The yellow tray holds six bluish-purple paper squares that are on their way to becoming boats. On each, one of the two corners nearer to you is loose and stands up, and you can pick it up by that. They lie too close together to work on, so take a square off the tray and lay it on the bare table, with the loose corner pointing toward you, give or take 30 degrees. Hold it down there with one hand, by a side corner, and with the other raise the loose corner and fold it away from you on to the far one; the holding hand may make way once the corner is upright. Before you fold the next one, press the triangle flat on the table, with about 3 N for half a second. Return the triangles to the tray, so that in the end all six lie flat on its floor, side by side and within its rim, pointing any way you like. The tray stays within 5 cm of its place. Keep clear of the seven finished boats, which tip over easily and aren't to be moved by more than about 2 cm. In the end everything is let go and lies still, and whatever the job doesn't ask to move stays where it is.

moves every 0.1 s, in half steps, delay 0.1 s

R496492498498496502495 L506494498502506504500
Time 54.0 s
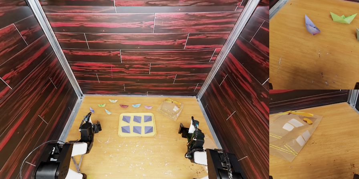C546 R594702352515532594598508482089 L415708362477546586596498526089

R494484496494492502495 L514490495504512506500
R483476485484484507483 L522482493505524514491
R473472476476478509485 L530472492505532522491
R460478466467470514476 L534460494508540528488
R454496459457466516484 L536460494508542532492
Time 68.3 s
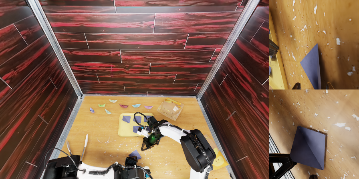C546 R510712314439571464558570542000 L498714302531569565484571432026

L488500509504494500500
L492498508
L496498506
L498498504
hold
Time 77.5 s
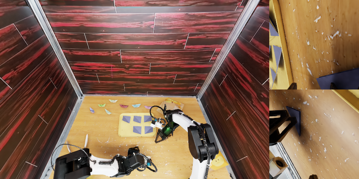C546 R533706324438568462556573540000 L501717316531566568488574434034

L492508496
L492508496
L494508496
L494506496
L494506496
L494506496
L494506496
L494506498
L494506498
L494506496
L494506498
L494506498
L494506498
L494506498
L500478500502500494500
L506452502503500486500
L508452500490500493500
L516452501476500499500
L526458507464500504506
L528464506460500504506
L526470505458502506509
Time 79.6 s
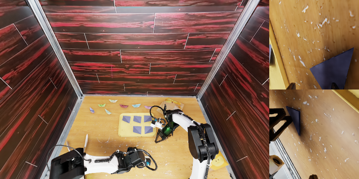C546 R533706324438568462556573540000 L499716315525578557480562424038

L524478499457504510506
L524480499457506510509
L528478500456506509506
L526478501456506507509
L526478501458506508506
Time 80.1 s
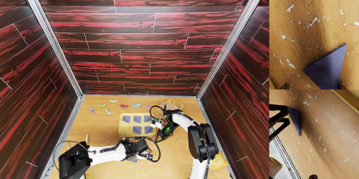C546 R533706324438568462556573540000 L499717315512594531473533410052

L524486501462508506512
L522494499464508506509
L520500501476506501513
L520498503486504497509
L527488508497504490505
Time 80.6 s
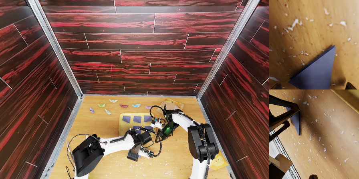C546 R533706324438568462556573540000 L497721313499600505469505405071

L535478516503502486500
L539474522507502484500
L539474524507502484500
L540474526507502484500
L540474526509502483500
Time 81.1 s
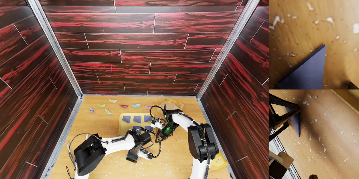C546 R533706324438568462556573540000 L497722311497600501468500405073

L533486522507500488500
L521500515504500492500
L511510509502500498500
L508510506
L506512506500500500500
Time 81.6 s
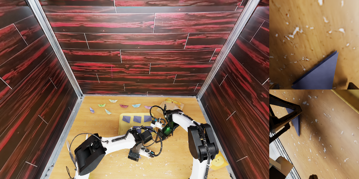C546 R533706324438568462556573540000 L499721313500600503468503405073

L506510506
L506512506500500500500
L508508506
L506508506
L506508506
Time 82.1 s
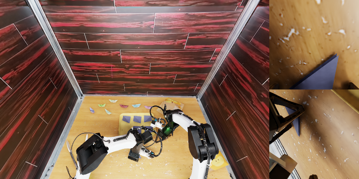C546 R533706324438568462556573540000 L499722313498600502468501405073

L506508506
L506508506
L506508506
L506508506
L506508506
L506508504
L504508504502500498460
L504508504502500498460
L506506508504500498479
L505506510506498500487
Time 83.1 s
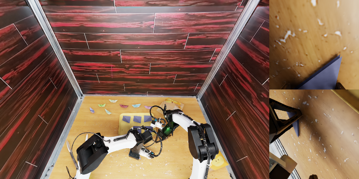C546 R533706324438568462556573540000 L499722312499600499468499405047

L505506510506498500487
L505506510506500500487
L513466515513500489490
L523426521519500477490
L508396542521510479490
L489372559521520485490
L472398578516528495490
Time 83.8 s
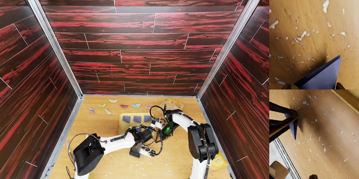C546 R533706324438568462556573540000 L502716316506600504466506406047

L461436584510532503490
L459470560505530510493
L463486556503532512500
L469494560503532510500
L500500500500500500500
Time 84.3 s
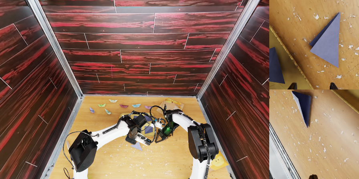C546 R533706324438568462556573540000 L497707332509599509454512412034

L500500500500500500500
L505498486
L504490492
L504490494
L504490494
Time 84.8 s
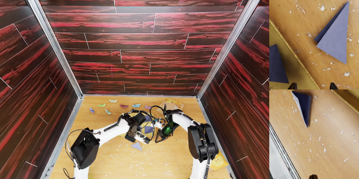C546 R533706324438569462556573540000 L497708334508599509452511413034

R506502498 L517492483500498498492
R514502497 L531496474500494496492
R528502496 L542506460498486496478
R540500496 L547514451494482498482
R533500490 L536514460494482498491
R525500487498494500500 L521518475494482502492
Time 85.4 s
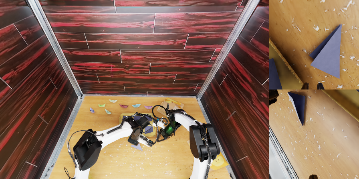C546 R538706325437569464557572539000 L502710329508599507455510411008

R519498485498492500500 L513518485494484502492
R513498485498494502500 L509518489496488502500
R509498485498494502500 L508514492496492502500
R505500488 L508504492
R501500486 L508496494
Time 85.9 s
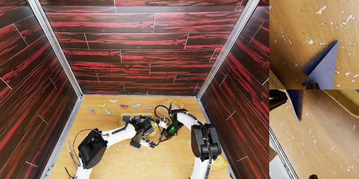C546 R541706325438569464557572540000 L503715327504600504462506408000

R501500488 L508492494
R501500488 L508492494
R501500488 L506502492498498500500
R501500490 L503510490496498502500
R502502492 L504512492
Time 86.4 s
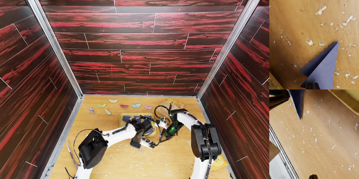C546 R541706324438569463555572541000 L503716327504600504462505408000

R500502494 L502514492496500504500
L502512494
L502510494498500502500
L502510492496500504500
L500514492
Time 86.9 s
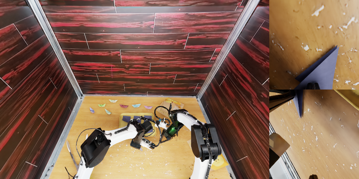C546 R541706323438568462555573541000 L503719326502600502462502407000

L500510492
L500504492
L500500492
L500500492
L500500492
L500500492
L500500492
L500500494
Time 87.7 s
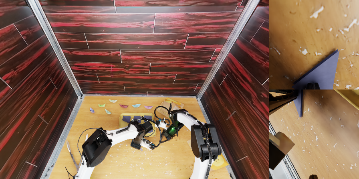C546 R541706323438568462555573540000 L503721326501600501462501407000

L498500494
L498500496
L496500496
L496500498
L496500498
L496500498
L496500498
hold
L496506498498500502500
L496510498
L496510498
L496510498
L496510498
L496510498
L496510498
L496510498
L496510498
L496508498
L496508498
L502478504504500496500
L508448508509500489500
L509444512513502487500
L509442516515502485500
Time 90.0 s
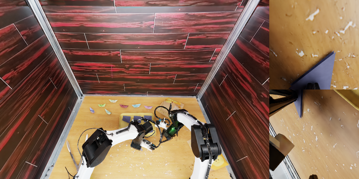C546 R541706324438568462555573540000 L503721325501600501462501407000

L507464514513502489540
L509484514510502495540
L509492514508502498525
L509494514506502498529
L507500514506502500528
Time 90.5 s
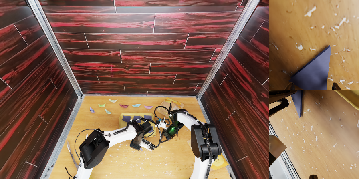C546 R541706324438568462555573540000 L502719325502600502462503407046

L507498514506502498515
L509494514506502498500
L509490516508502498500
L509490516508502498500
L509490516508502498500
L509490516508502498500
L509498514506502498500
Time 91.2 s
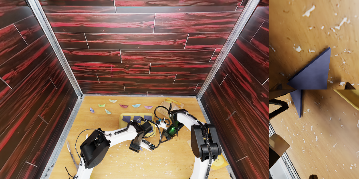C546 R541706324438568462555573540000 L502720325501600502462502407067

L507504510504502500500
L504510508
L502508506500500502500
L502508504
L500510502500500502500
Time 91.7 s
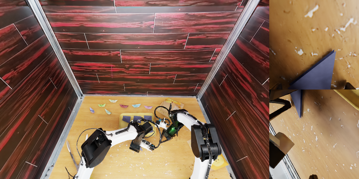C546 R541706324438568462555573540000 L502722325500600502462502408067

L500510504500500502500
L500506504
L502506504
L500506504
L500506504
L500506504
L500506504
L500506502
L500506502
L500506504500500502466
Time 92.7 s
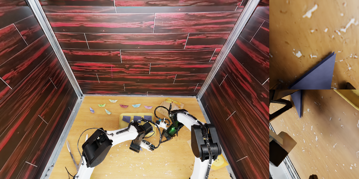C546 R541706324438568462555573540000 L502722325500600502462501408067

L500506504500500502466
L502504504502500500482
L504504506502500498488
L504504506502500498488
L504504506502500498488
L504504506
L504504506
L504504506
L504504506
L504504506
L504504506
L504504506
L504504506
L509486510506500494490
L513468511509500489490
L511468511509500489490
L511470511509500489490
L511470511508500492490
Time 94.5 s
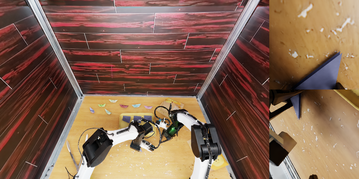C546 R541706324438568462555573540000 L502722325499600500462500408047

L508470508508500492490
L506470508508500492490
L506470508506500492490
L504474504504500494490
L500480498
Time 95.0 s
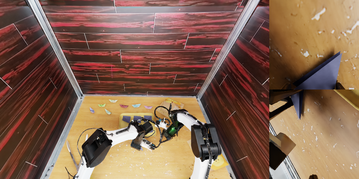C546 R541706324438568462555573540000 L503721326502600504461504408047

L498490496
L496498494
L496500494
L496502494
L496502496
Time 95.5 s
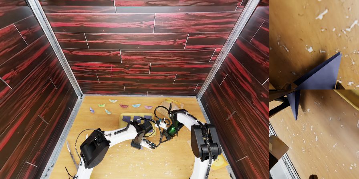C546 R541706324438568462555573540000 L504719327503600505461506408047

L496502496
hold
hold
hold
L496480506
L491460517502502500490
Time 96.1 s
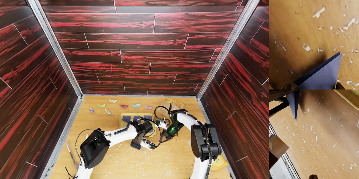C546 R541706324438568462555573540000 L503719326502600504461505408047

L486432531504512500490
L485408549508520496490
L474426570508528496490
L464458578504532500490
L466488564500528504490
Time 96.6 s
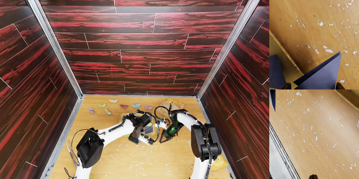C546 R541706324438568462555573540000 L500707334504600507453508412047

L468504566498528504490
L472516570498528504490
L472524576498528502490
L467534580498524502490
L468540578496522504490
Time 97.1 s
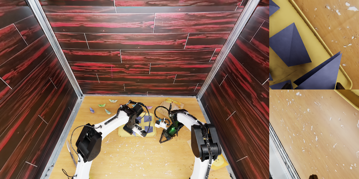C546 R541706324438568462555573540000 L493705348505600508441510420047

L476542569496520504490
L485554549494516506490
L490558529490512507490
L495560516490510507490
L497546514492506504490
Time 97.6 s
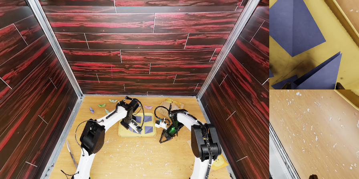C546 R541706324438568462555573540000 L488711358502600506434506425047

L497532510494502502490
L499520512
L501518512
L501518510
L500520508
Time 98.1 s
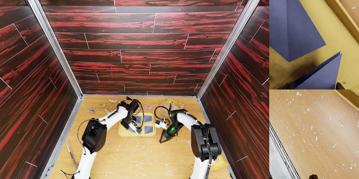C546 R541706324438568462555573540000 L488714358501600505432504427047

L498520506
L500512502
L502504502
L502506500498500500490
L500514498
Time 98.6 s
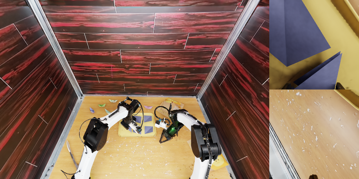C546 R541706324438568462555573540000 L487716359501600503432503426047

L498522496496500502490
L496526494494500504490
L496526494494500504490
L496524494494500504490
L496520496
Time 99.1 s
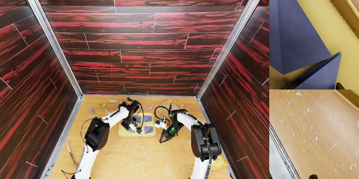C546 R541706324438568462555573540000 L487720359499600500432500426047

L498514496
L498508498
L498508498
L498508498
L498508498
L498508498
L498508498
L498508496
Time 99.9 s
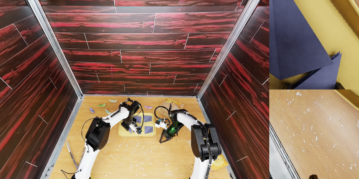C546 R541706324438568462555573540000 L487721359499600500432499426047

L496506496
L496506494
L496504494
L496504496
L496502496
L498502494
L498502496
L498502496
L498502496
L498502496
L498502496
L498502496
L498502496
L498502496
L498502496498500502516
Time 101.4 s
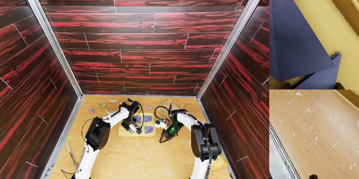C546 R541706324438568462555573540000 L487722359499600500432499426047

L498502496498500502516
L496502496496500502512
L496502496
L496502496
L498502496
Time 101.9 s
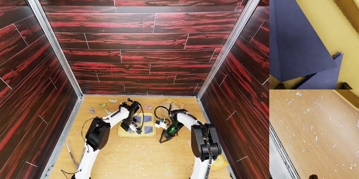C546 R541706324438568462555573540000 L487722359499600500432499426061

L502466504506500496500
L507430512514500491500
L509404514519500487500
L511380517525500483500
L517386513534504468500
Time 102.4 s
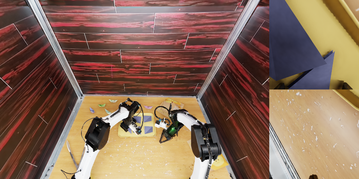C546 R541706324438568462555573540000 L486719358498600499432498426061

L518406501538508458500
L520424493539512452495
L532426506545514443495
L545420517549514439492
L549414517550516437495
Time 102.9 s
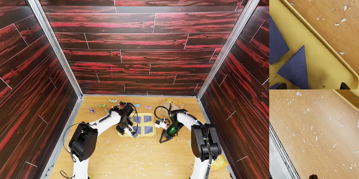C546 R541706324438568462555573540000 L483712349514599507431515429056

L551412517552516435493
L549412513550516435495
L547410511550516435492
L547408511552516435495
L559408523551516439495
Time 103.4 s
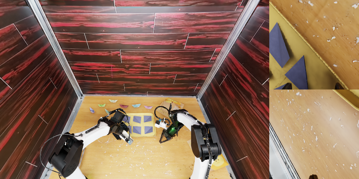C546 R541706324438568462555573540000 L483709341540590518434542438044

L568410532549514443500
L565422542542510456500
L552436539534506468500
L542442536527504476500
L536452532521502481500
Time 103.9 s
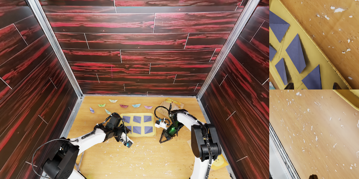C546 R541706324438568462555573540000 L488707341557578526440560447041

L530462528517502483500
L530468526515502485500
L529466524515502485500
L529460524517502485500
L529454524519502485500
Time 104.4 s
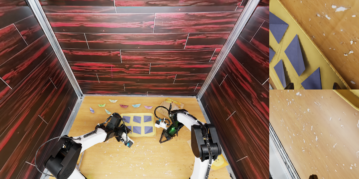C546 R541706324438568462555573540000 L488710342557579525440560447041

L527450524519502483500
L527450524519502485500
L525452525519502485500
L527452522519502485500
L523454525517500485500
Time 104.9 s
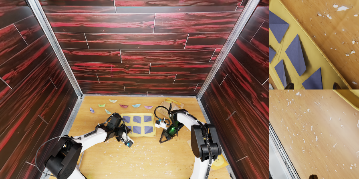C546 R541706324438568462555573540000 L489709343557578526441561448041

L519458519515500487500
L515464513511500489500
L511472509508500494500
L506486504
L504496502
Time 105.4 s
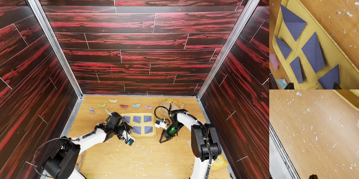C546 R541706324438568462555573540000 L491704345562572531444568452041

hold
hold
hold
hold
L498504498
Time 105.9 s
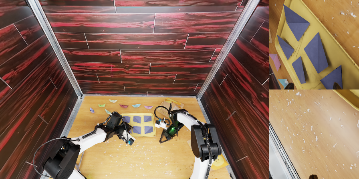C546 R541706324438568462555573540000 L492703345562572531445569453041

L498506498
L498506498
L500520502
L504534504
L504534504
L508538508498502500500
L511536509
L513534511
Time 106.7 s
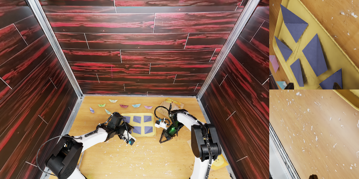C546 R541706324438568462555573540000 L493706346562572531444568453041

L513530509502502500500
L513520511
L513518509
L510522507
L510524505500500500500
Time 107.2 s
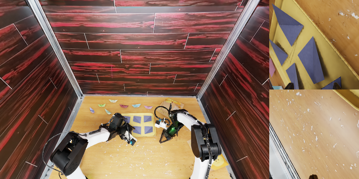C546 R541706324438568462555573540000 L495710347563572530444568453041

L506522504
L502518504
L500512506
L500512504
L500512504
